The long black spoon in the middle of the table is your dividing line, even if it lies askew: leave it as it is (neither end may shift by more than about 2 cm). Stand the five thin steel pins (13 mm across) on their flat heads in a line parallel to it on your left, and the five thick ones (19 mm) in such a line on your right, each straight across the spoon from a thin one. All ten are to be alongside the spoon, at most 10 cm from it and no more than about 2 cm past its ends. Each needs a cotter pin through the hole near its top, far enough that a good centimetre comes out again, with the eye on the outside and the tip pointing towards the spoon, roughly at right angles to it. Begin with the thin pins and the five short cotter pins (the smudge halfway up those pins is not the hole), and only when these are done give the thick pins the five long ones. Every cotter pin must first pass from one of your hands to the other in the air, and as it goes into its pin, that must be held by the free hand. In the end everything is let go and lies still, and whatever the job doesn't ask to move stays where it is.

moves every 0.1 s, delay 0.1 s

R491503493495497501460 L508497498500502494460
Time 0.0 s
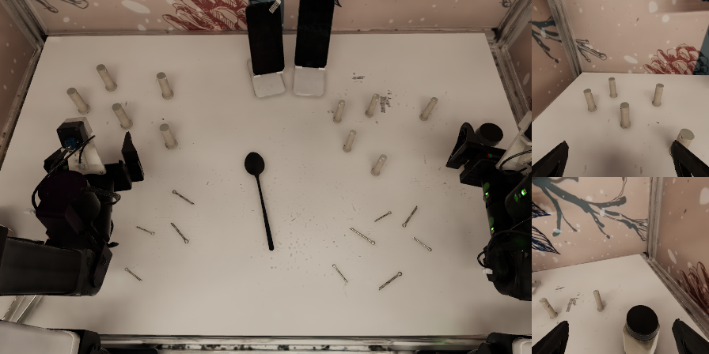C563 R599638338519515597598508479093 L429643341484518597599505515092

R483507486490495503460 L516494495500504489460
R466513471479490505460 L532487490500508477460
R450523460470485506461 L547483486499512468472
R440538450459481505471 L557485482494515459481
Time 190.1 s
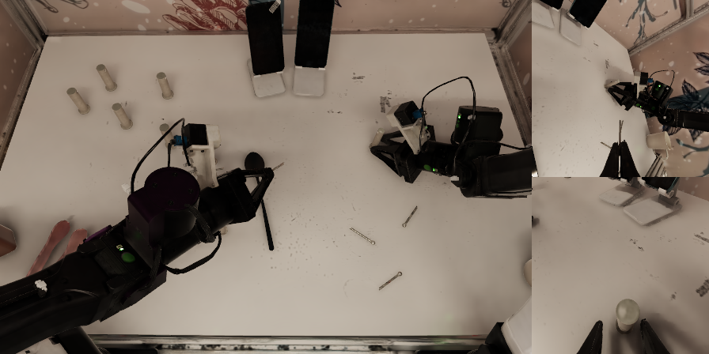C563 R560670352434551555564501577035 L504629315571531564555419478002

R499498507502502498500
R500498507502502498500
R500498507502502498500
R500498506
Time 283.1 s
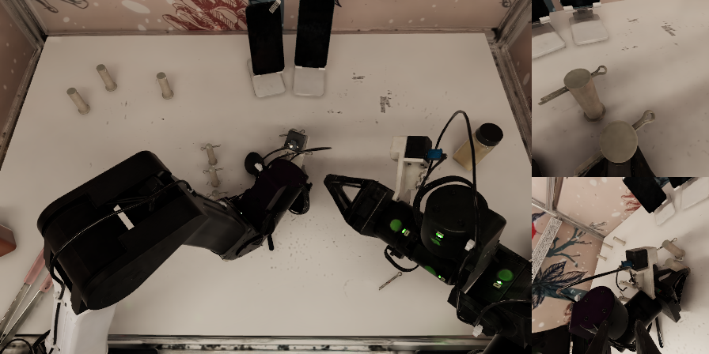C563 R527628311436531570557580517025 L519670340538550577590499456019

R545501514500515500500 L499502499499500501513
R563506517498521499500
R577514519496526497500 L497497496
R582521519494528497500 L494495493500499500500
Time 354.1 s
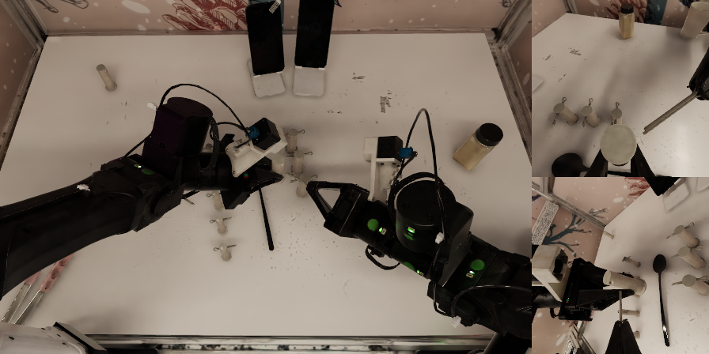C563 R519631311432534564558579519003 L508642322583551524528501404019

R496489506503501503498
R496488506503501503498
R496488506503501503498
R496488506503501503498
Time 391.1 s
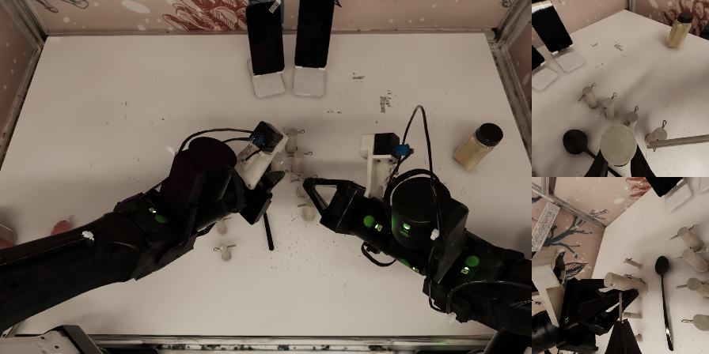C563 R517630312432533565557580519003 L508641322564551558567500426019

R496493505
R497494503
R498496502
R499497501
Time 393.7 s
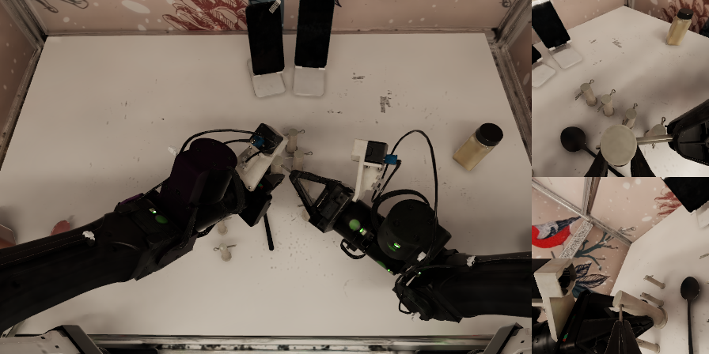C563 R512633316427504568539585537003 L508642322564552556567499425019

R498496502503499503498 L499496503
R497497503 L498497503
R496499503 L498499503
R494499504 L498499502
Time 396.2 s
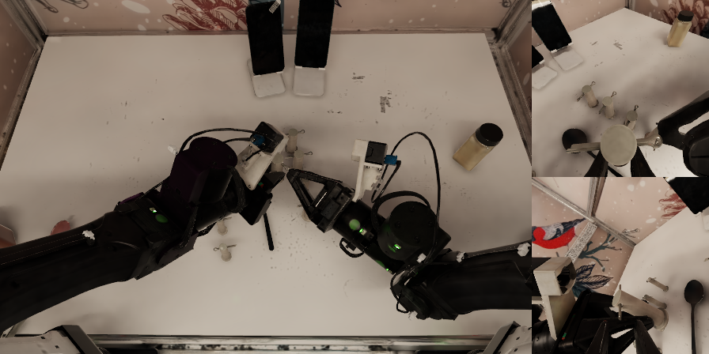C563 R514632316426501568537585539025 L508641322564551557567499426019

R553492506484515485500 L507503492493492497490
R555508510478517481500 L510507487489487496490
R542529510474515479500 L514512481487479497490
R532537507475512480500 L515516480485472497490
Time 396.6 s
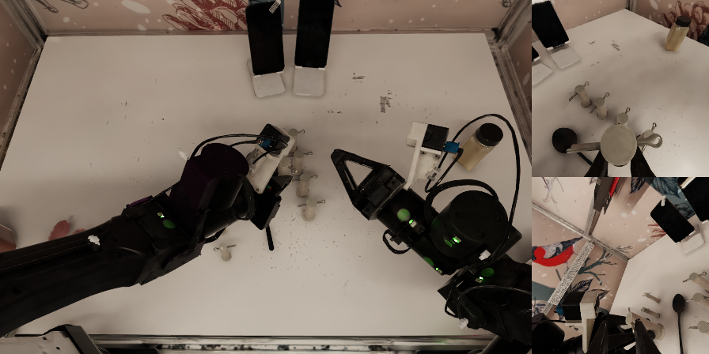C563 R529619318436506577544585530025 L512640319563551558570494429019

R520537502480508485500 L515523478487464500490
R514527499487505490500 L512532479489458503490
R509515500493504494500 L504539481493454505490
R506504501497503497500 L497541484498452506490
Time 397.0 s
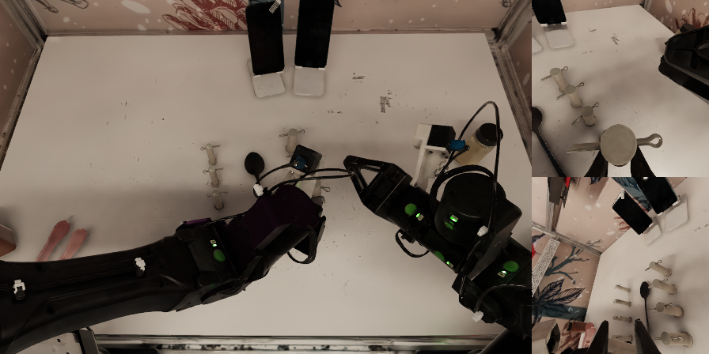C563 R534628318443528577557582512025 L524642309550556566585483449019

R505498501499503498500 L488542490503454506490
R505496502 L484543493508457507490
R504495502 L478544497510464510490
R502495502 L475543499510470514490
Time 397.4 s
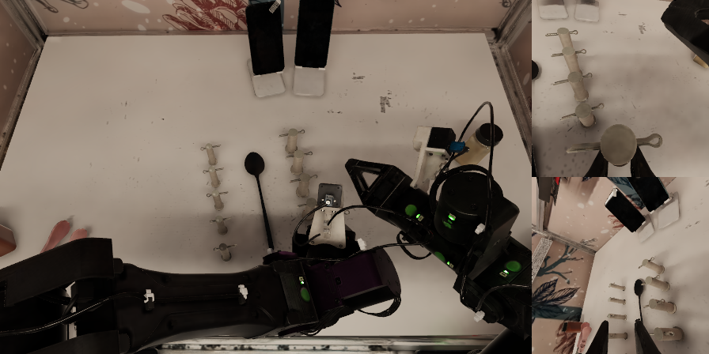C563 R535629318445531577559581509025 L531653303524558578597483483019

R501498501 L472539500509477516490
L472535501508483518490
L471529501507489516490
L472525500506493515490
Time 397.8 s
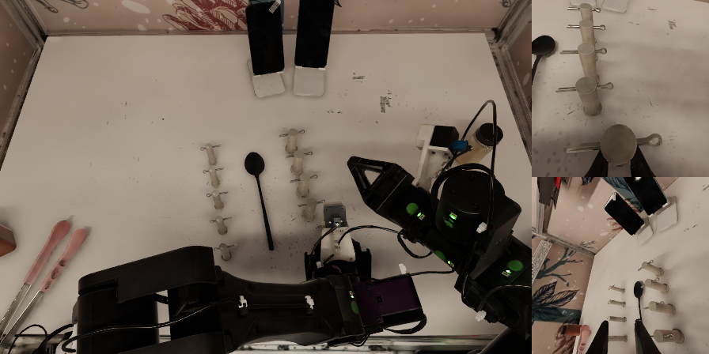C563 R536628319446531578559580508025 L531664302505556583599488502019

L474519500505496513490
L476515500505497513490
L477514500505497513490
L477514500504498513490
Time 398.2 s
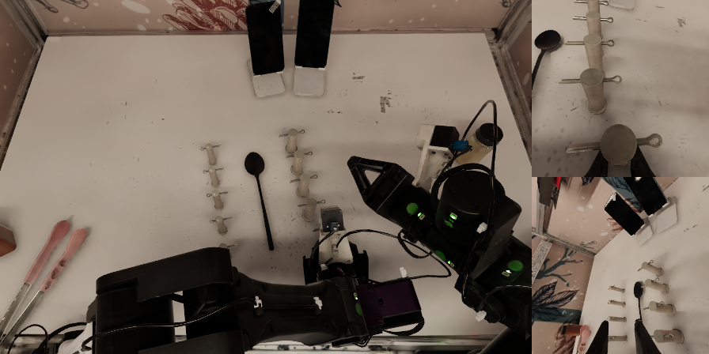C563 R536628319446531578559580508025 L530666302502555583599489505019

L477513500504498513490
L478512500504498513490
L478512500504498513490
L479511499503499513490
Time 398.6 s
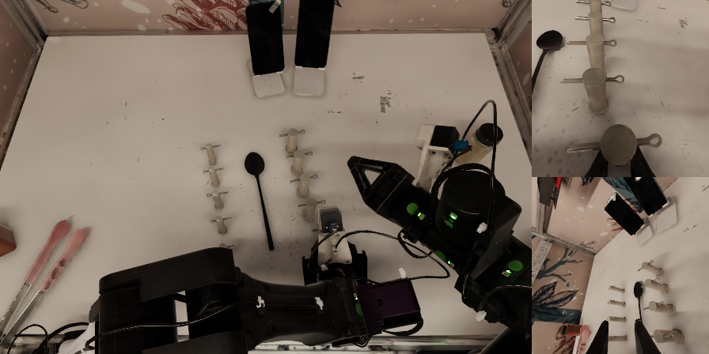C563 R536628319446531578559580508025 L530667303500554584599490506019

L483508499502499510490
L488504499502499507490
L493502500501500504490
L496502500
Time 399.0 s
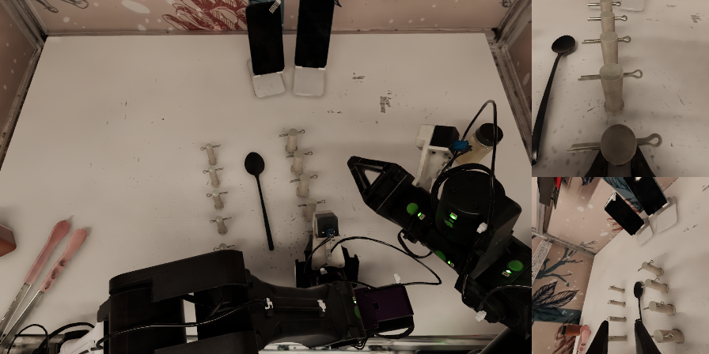C563 R536628319446531578559580508025 L525669302494551586600499507019

L499502499
L501502499
L501502499
L501502499
L501502499
L501502499
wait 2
L500502499
hold
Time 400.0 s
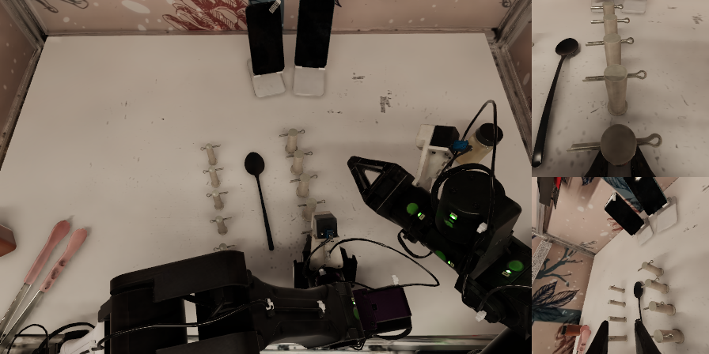C563 R536628319446531578559580508025 L525669303494550586600500507019

L500502499498500499515
L500502499498500499515
L500502499498500499513
L502499500
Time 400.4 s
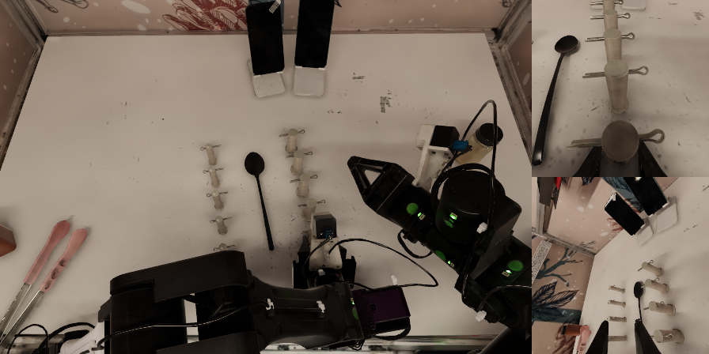C563 R536628319446531578559580508025 L524670302494552585600501507032

L502497501
L502496501
L502496502
L502496501
L500494498501499500500
L498493496
L497491493501498501500
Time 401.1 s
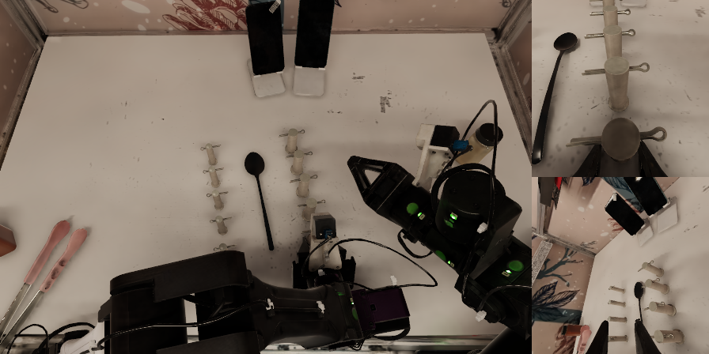C563 R536628319446531578559580508025 L524670302494552585600501507032

L497489491
L498486489501498499500
L497485489501497499500
L498478484502498500500
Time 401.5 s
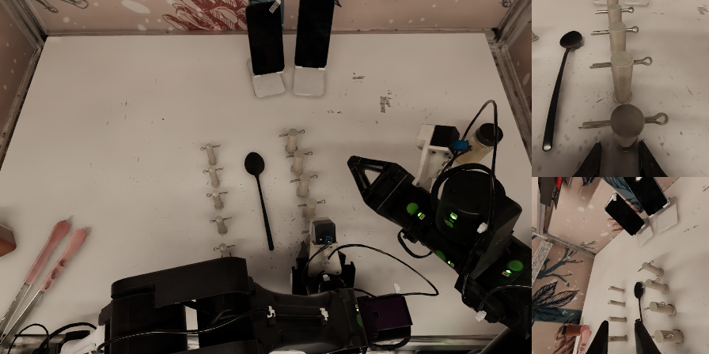C563 R536628319446531578559580508025 L523670299492553584600502508032

L501472480502500501500
L500453480502501499500
L497434484502502497500
L477424501499500498500
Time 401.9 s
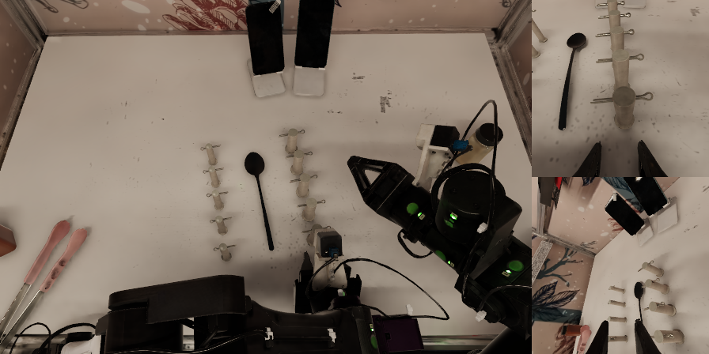C563 R536628319446531578559580509025 L524663293493553584600503507032

L459423514497498500500
L438447528493497504500
L422474538489497510500
L417494542486497512500
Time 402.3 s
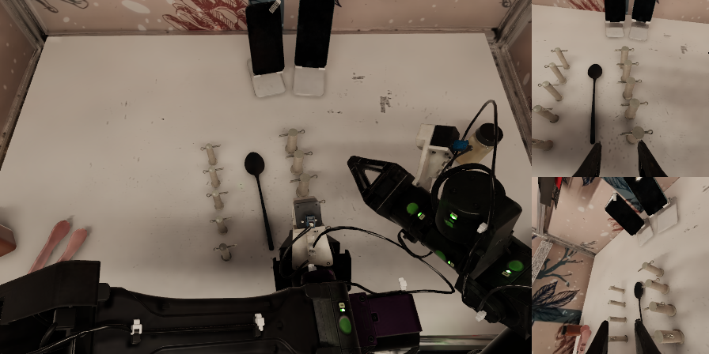C563 R536628319446531578559580509025 L513640298494555583599495510032

L424499541485499509500
L432496540486500505500
L435494540487501502500
L444495536489502501500
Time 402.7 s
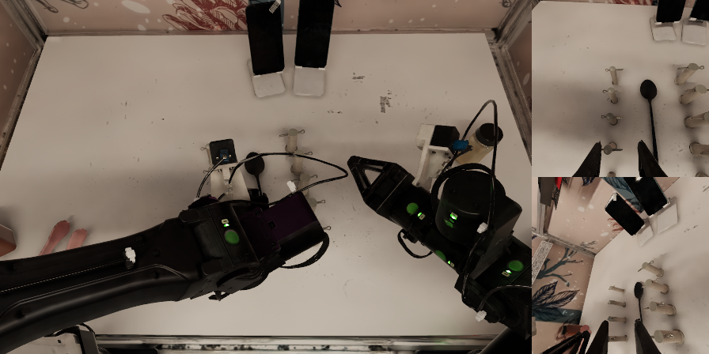C563 R536628319446531578559580509025 L484638313481565573598506520032

L452497532490503500500
L470499523493506500500
L482500517495507499500
L495500509497507499500
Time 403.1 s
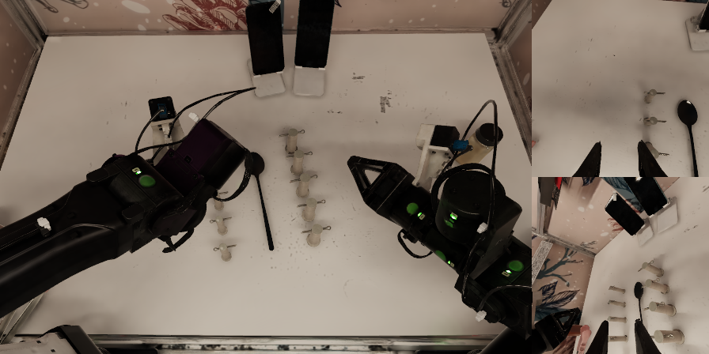C563 R536628319446531578559580509025 L466636323477572566597509524032

L502499505499506498500
L504498503500504498500
L503497503501502498500
L502497503
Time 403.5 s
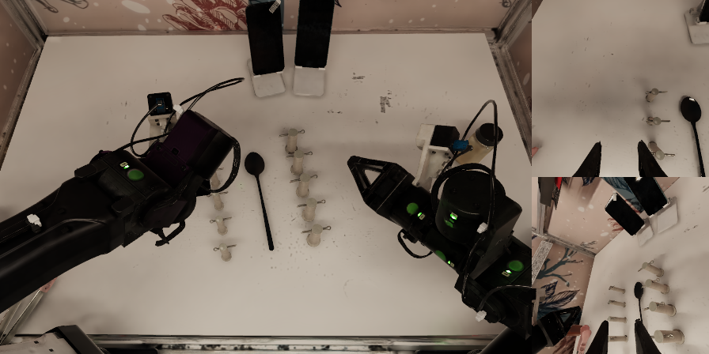C563 R536628319446531578559580509025 L465637324480574565598510519032

L502497503502501498500
L501497503502500498500
L501497502
hold
